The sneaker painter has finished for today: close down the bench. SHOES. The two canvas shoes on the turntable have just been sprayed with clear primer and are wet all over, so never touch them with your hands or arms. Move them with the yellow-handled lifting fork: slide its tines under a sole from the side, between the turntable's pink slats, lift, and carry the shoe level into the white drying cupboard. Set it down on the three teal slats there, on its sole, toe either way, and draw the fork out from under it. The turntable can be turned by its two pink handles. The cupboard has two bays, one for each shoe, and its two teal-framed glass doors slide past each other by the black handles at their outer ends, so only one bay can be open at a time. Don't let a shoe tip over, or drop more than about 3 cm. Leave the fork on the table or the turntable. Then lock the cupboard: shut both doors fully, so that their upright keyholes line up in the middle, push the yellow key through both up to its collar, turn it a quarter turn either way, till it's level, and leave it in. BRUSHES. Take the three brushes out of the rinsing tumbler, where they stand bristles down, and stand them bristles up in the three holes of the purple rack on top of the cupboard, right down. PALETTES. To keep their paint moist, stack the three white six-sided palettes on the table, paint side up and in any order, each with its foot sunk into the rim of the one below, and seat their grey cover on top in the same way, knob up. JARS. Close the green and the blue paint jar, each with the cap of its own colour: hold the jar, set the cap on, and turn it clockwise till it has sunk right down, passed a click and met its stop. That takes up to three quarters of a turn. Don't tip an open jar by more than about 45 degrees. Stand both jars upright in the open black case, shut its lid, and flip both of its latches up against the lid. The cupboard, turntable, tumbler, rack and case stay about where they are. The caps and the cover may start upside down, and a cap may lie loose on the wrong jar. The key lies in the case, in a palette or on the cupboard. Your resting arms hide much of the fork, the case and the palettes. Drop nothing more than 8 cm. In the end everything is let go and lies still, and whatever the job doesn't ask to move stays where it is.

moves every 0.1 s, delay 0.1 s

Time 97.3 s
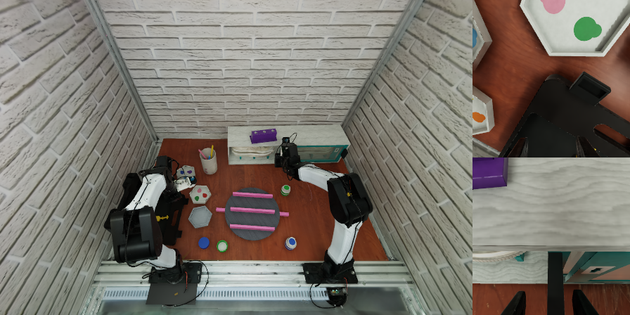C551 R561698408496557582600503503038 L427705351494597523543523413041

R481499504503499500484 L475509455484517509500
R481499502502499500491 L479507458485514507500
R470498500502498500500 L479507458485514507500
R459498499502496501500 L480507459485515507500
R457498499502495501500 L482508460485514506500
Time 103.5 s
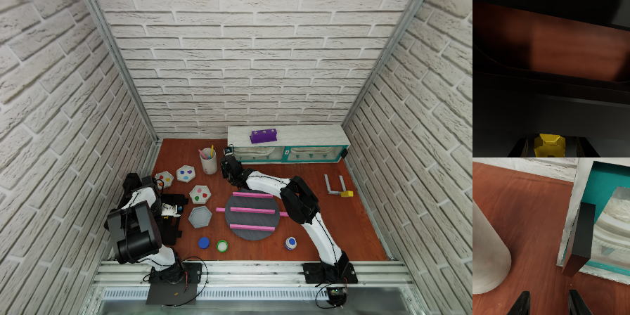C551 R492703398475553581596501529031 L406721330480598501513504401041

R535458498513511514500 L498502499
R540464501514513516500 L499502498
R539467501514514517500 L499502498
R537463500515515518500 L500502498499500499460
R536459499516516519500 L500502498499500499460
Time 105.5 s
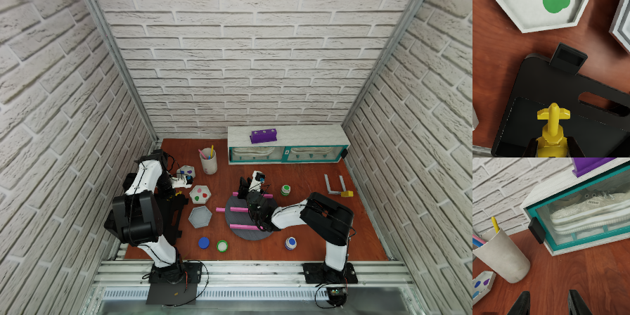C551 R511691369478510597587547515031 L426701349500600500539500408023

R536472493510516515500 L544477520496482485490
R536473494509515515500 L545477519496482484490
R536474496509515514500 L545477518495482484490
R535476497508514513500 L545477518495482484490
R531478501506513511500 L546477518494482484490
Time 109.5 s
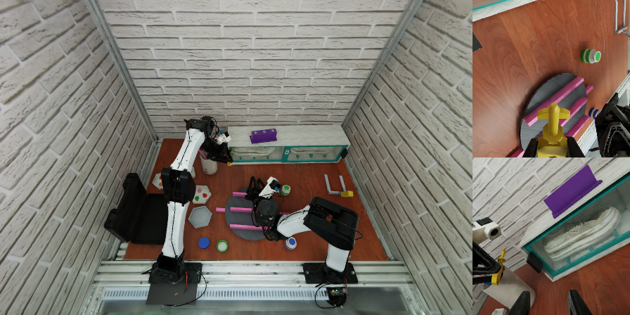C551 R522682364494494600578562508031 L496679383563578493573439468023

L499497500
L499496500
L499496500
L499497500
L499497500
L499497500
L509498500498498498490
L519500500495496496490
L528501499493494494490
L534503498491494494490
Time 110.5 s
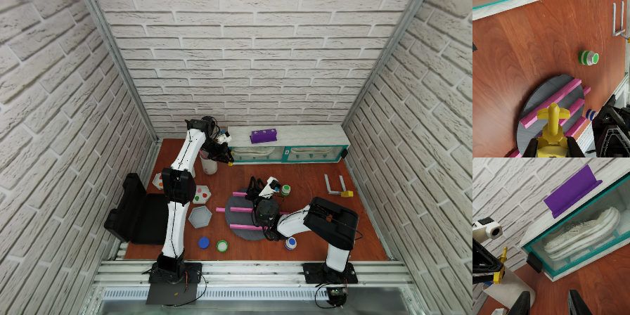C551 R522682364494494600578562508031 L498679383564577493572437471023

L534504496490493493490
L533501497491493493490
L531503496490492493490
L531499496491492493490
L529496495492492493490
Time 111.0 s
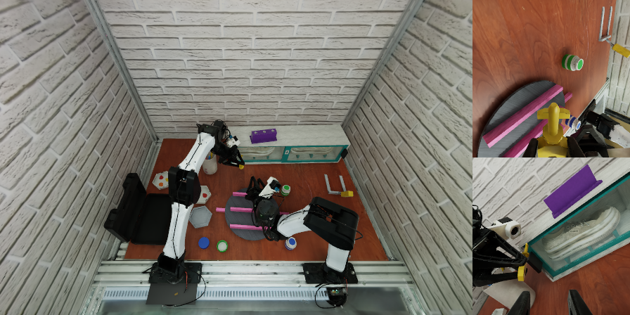C551 R522682364494494600578562508031 L511682380569571488569430485023

L526493495494493493490
L522492497495494494490
L515492500498495495490
L512494500498496496490
L510496498498497496490
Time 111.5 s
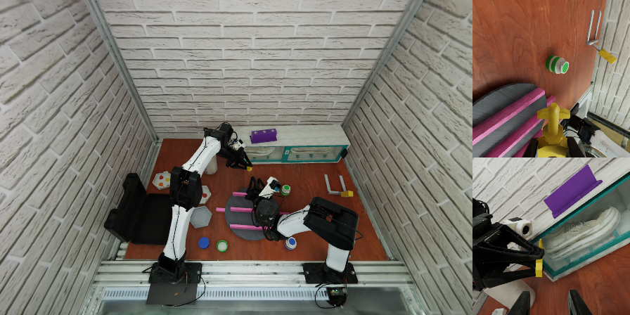C551 R522682364494494600578562508031 L519681378574566487566425496023

L511495498498497496490
L512495497498497497490
L512494497498497497490
L511494497498498497490
L508495498498498497490
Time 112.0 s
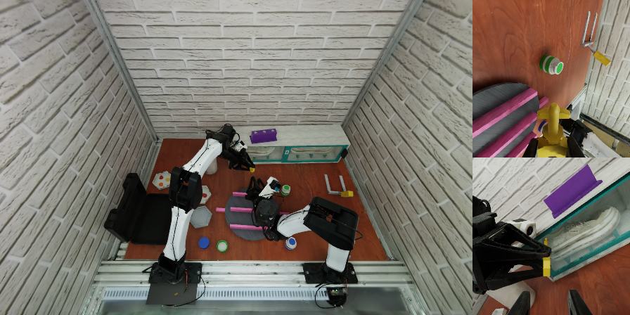C551 R522682364494494600578562508031 L523681376576564487564423501023

L505496500
L503497500
L503496500
L502496500
L502496500
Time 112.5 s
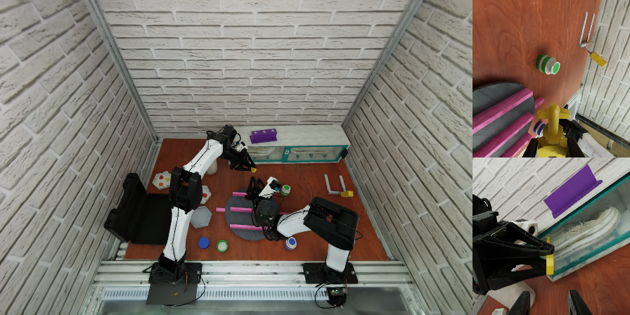C551 R522682364494494600578562508031 L524681376577562487563423504023

L502497500
L502498500
hold
hold
hold
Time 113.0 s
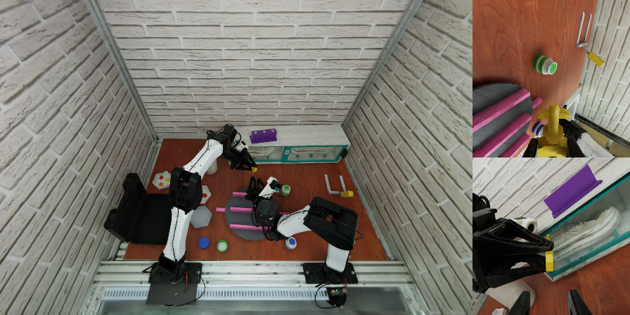C551 R522682364494494600578562508031 L525680376578562487562422503023

hold
R500500511501498500500
R500499519502497500500
R499499523502496501500
R495499522502496501500
R490502517502495500500
R490504515501496500500
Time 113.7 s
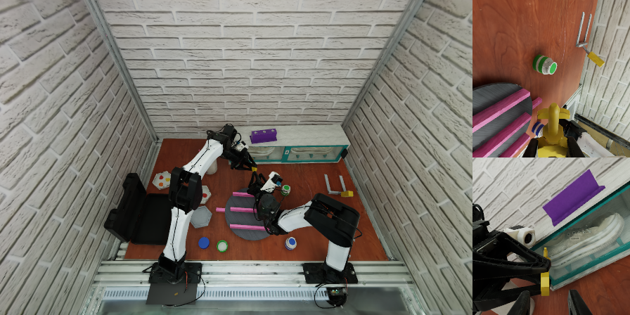C551 R524681370493493600577563510031 L525680376578561487562422503023

R492504512501497500500
R493503511
R494504511
R494505512
R495506512
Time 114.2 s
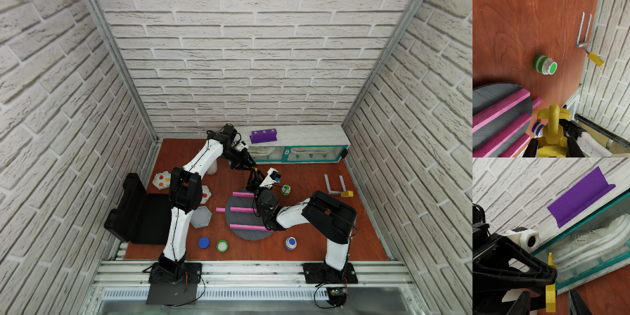C551 R522680374491491599576563513031 L525680376578561487562422503023

R495507509
R495508506
R495508506 L499501498
R495508505 L499501498
R495508505 L499501498
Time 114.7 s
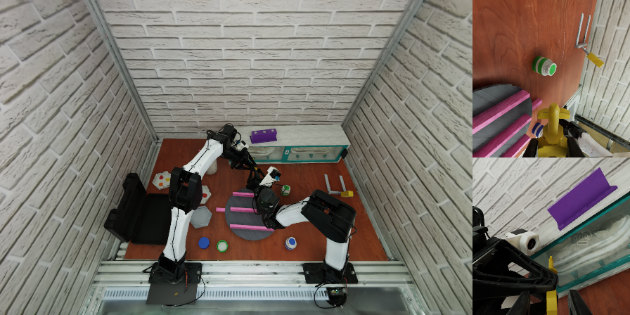C551 R522680376491491599576564513031 L525679377578561488562422502023

R496507504 L500501497
R498505503 L501501496
R500502501500500500470 L501500497
R500500499500500500470
R500500499500500500488
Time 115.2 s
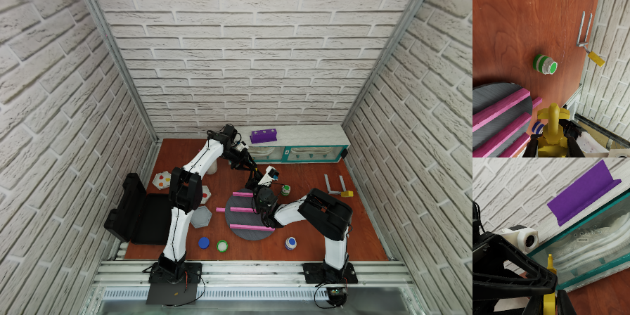C551 R521682377490492599577563513010 L525680376578562487562422503023

R499500499500500500494
R500500499500500500494
R500500499500500500494
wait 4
L500500500501500500520
L500500500501500500519
L500500500501500500517
L501498502
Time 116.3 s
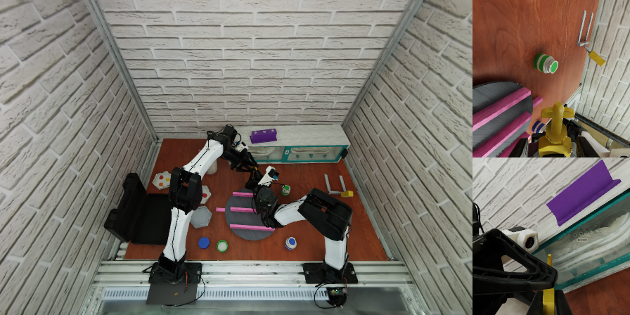C551 R521682377490492599577562513008 L524680375578562487563422504041

L501498502
L500498502
L500498502
L500499502
L490492503
L479485505
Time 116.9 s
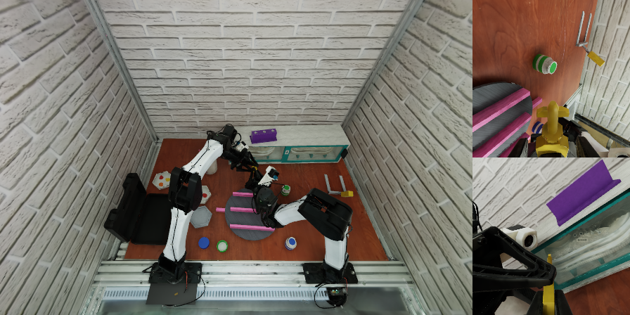C551 R521682377490492599577562513008 L525680376578561487562422503041

R515503501500501495494 L474482503501500501500
R529507502499502489494 L471483502501499502500
R529506502499502489494 L478492497499500503500
R532498503501501488494 L479496490501500506500
R532494502502500487494 L477498486504500509500
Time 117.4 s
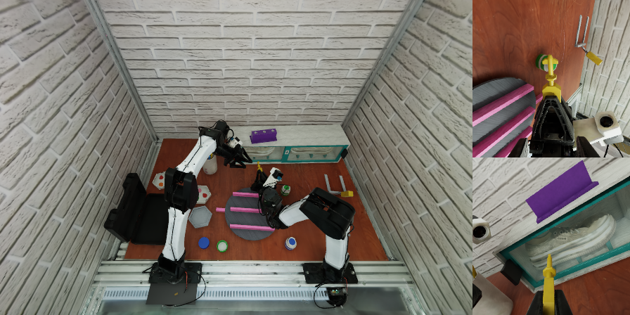C551 R530687378492497600584554508008 L517674377578562489563422500041

R533496501502500486494 L473500485506498511500
R536497502502500485494 L467503486508497513500
R536497502502500484494 L464508487509497515500
R534496501503499485494 L465511491510497515500
R534496502503499485494 L464512492511497516500
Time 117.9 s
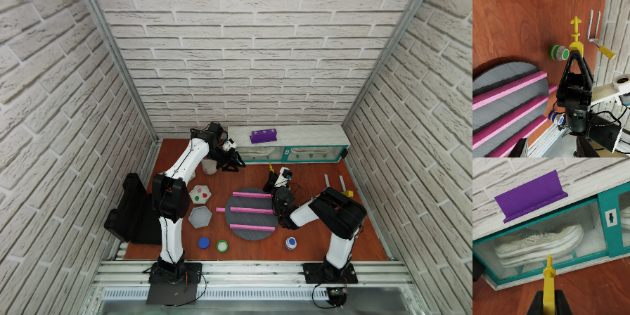C551 R546691379494502600593536505008 L508672369571570495570429494041

R534496502503499484494 L463511492512496517500
R532495502503499485494 L464511493511496517500
R532494502504499485494 L460509491512496518500
R532494502504498484494 L457510490514496519500
R524493501504498488494 L463511493511496516500
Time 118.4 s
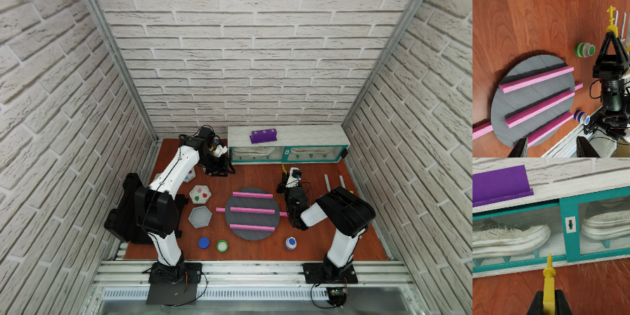C551 R563695380497505600599516502008 L496674362558581508581443487041

R518491501504498490494 L461509493512496517500
R512490501505497491494 L459509494513496518500
R508490501504497493493 L464511495509496516500
R505490501504498496493 L461508494511496517500
R500490500504498498493 L459508493512496519500
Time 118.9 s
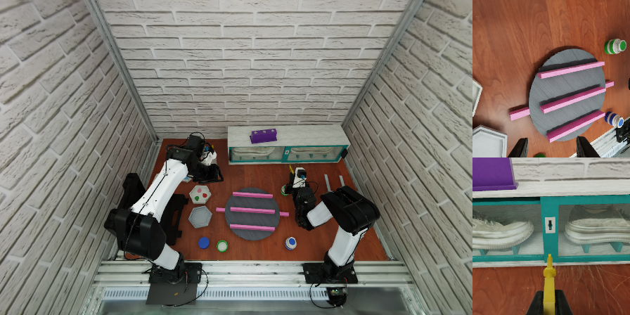C551 R571696380498506600600504502008 L483675356544587522589459482041

R498490499504499500493 L463511493509496517500
R499494504504499500493 L461507492510496517500
R500498509503499501493 L458507493512495518500
R500500510 L462509494509495516500
R499501513 L464506494509496516500
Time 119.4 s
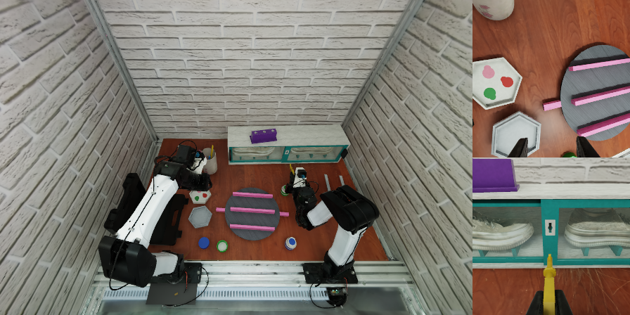C551 R571696381497505600600502503008 L470676349529589536595477480041

R498498512503500501493 L467505498509496515500
R498498512503500501493 L468508496507496515500
R499498510 L473506498506496513500
R500496510 L476504501505496511500
R500495510 L479505502504496510500
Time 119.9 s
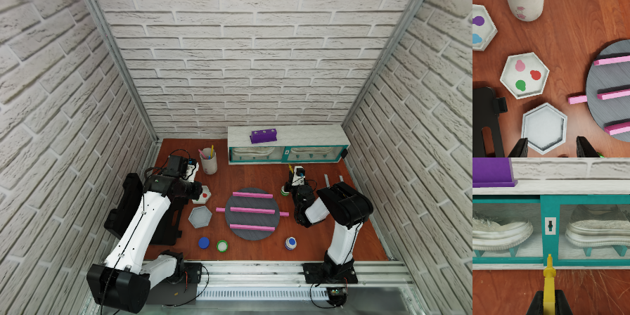C551 R571698384497505600600502503008 L461676345517587546598491480041

R500496509 L480506502503496509500
R500498508 L482505502503497508500
R500499507 L483504503503497507500
R499498509 L487504504502497506500
R499498511 L490504505501497505500
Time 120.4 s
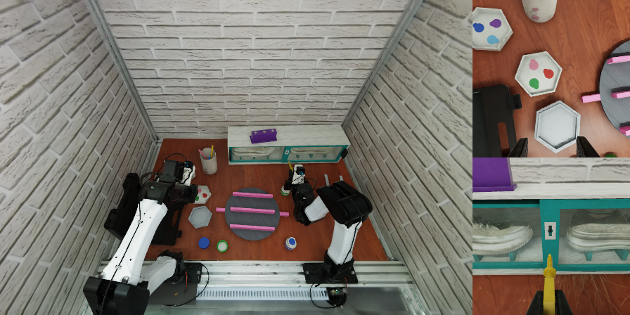C551 R571697386497503600600503503008 L456677343512586550598498480041

R500499511 L492505506500497504500
R500502508 L492505506499497504500
R500504505 L493505506499497504500
R500504504 L494505505499497503500
R500503504 L495504504499498502500
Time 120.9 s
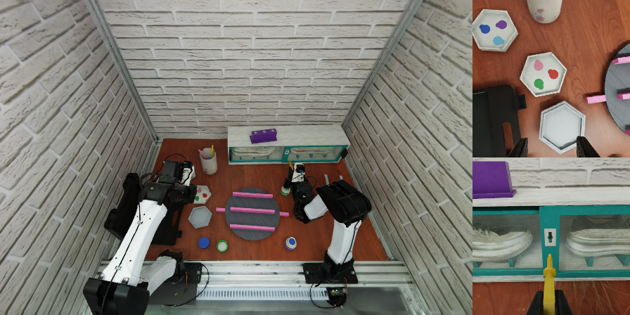C551 R571696388497501600600503503008 L455677344509585551598501481041

R500503504 L497502502
R500503503 L499501501
R500503502
R500502501
hold
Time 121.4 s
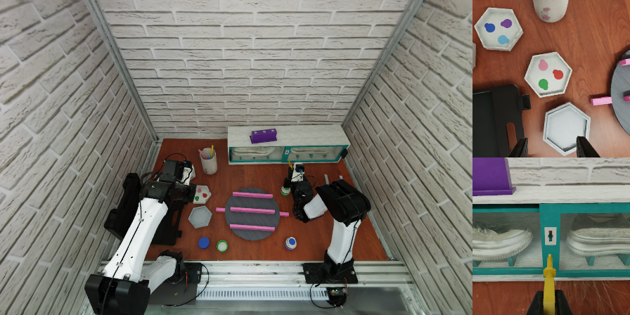C551 R571697389497502600600503503008 L453678345507586551598503483041

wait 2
R500499502
R500498504
R501497506
R501498507
R500499507
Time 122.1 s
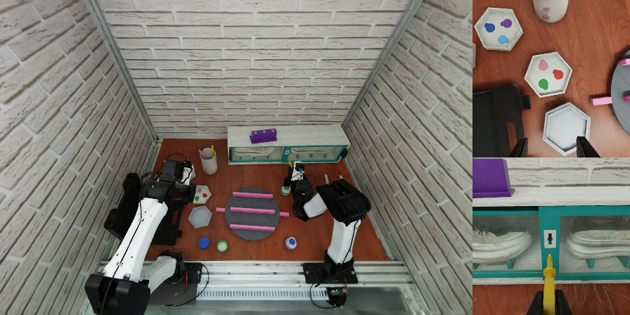C551 R571696391497502600600503503008 L453678345507586551598503483041

R499500507
R499501506
R499502506
R500502507
R500501507
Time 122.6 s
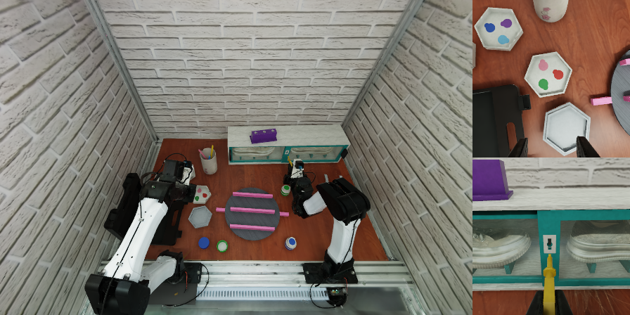C551 R571696394497502600600503503008 L453678345507586551598503483041

R500500507
R499500507
R499501507
R499502507
R500502507
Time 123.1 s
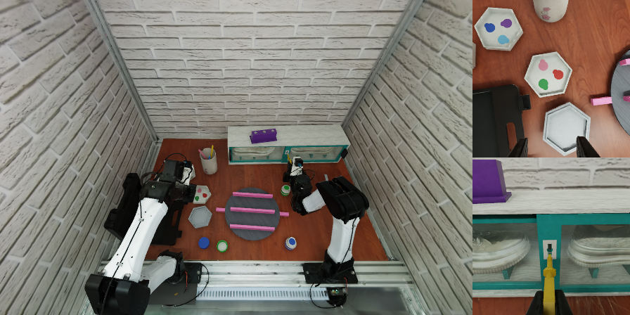C551 R571696397497502600600503503008 L453678345507586551598503483041

R500501507
R500500507
R499500507
R499501507
R499501507
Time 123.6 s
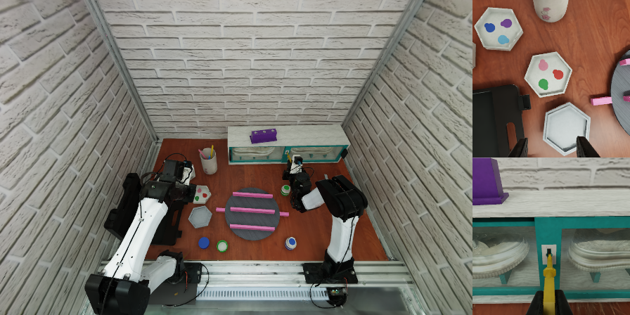C551 R571696400497502600600503503008 L453678345507586551598503483041

R500501507
R500501507
R500501505
R499501502
hold
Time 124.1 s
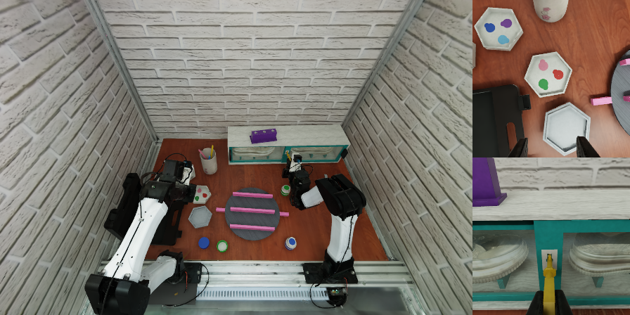C551 R571696402497502600600503503008 L453678345507586551598503483041

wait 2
R500501503501500500493
R500501505
R500501508503500500493
R500501507
R500501508503500500493
R500501507503500500493
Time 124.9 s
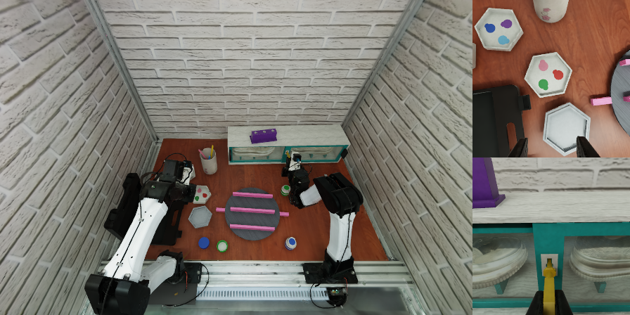C551 R571696405497500600600503503008 L453678345507586551598503483041

R500501507504500500493
R500501507504500500493
R500500504
R500500503
R500500503
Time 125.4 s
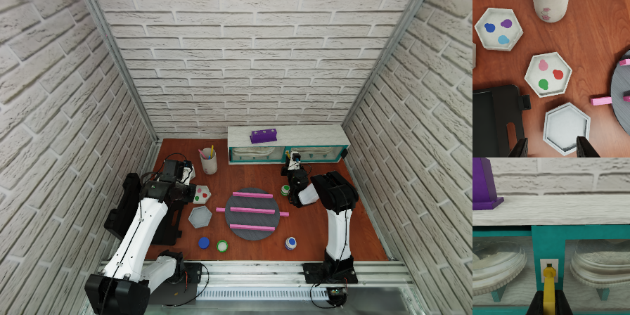C551 R571697407497496600600503503008 L453678345507586551598503483041

R500500503
R500499503
R500499503
R500500503
R500500503
R500500503
R500499503
R500499503
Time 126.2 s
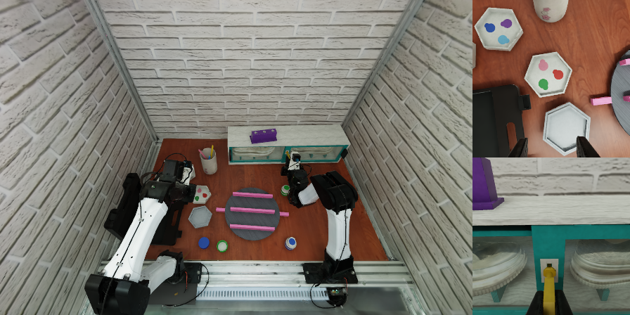C551 R571697407497496600600503503008 L453678345507586551598503483041

R500499503
R500499503
R500499503
R500499503
R500499503499500508493
R500500503499500515493
R500499503499499522493
R501500502499499526493
R501499502499499529493
R501500502499499530493
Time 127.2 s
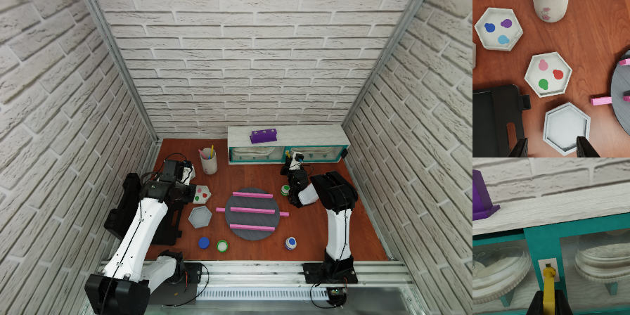C551 R570697407498496600598520503008 L453678345507586551598503483041

R501500502499499531493
R501500502499499531493
R501500502499500532493
R501500502499500532493
R501500502499500532493
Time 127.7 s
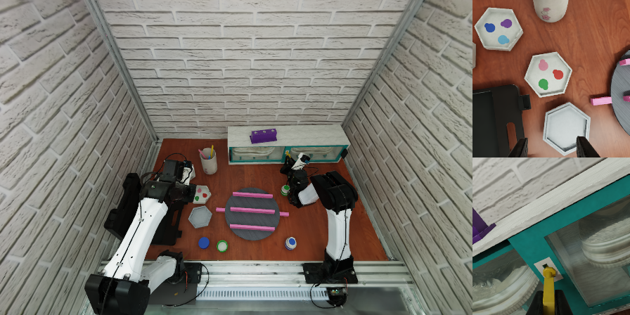C551 R569698407499496600585553503008 L453678345507586551598503483041

R501500502499500531493
R502500502499500531493
R502500502499500531493
R502500502499500531493
R502500502499500531493
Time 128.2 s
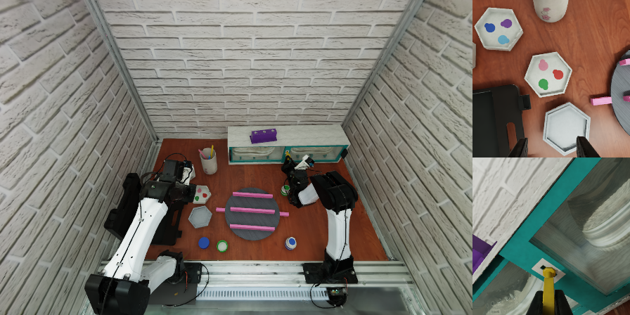C551 R568698407501496600561579503008 L453678345507586551598503483041

R502500502499500531493
R502500502499500531493
R502501502498500531493
R502501502498500531493
R502501502498500530493
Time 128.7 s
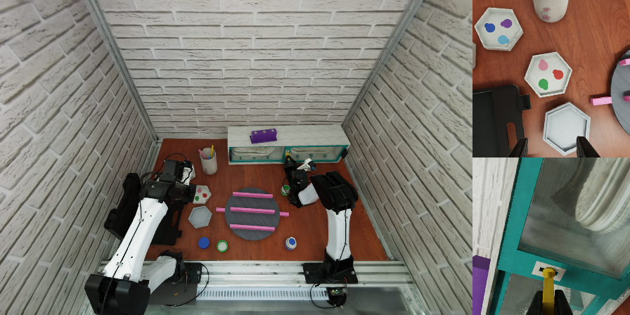C551 R567697407502497600530596502008 L453678345507586551598503483041

R502501502498500529493
R502501502498500525493
R502501502499500522493
R502501502499500515493
R502501502499500509493
